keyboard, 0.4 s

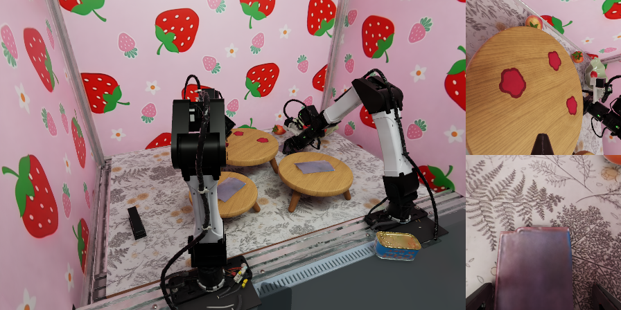R 265 598 1073, -40 78 49, 77 -1 64, 89. L -30 411 848, 23 55 80, 65 -70 29, 0. Camera 612, 0 51 86, 100 1 0

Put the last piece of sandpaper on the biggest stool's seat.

R> a4 r6 w1 j1 x32
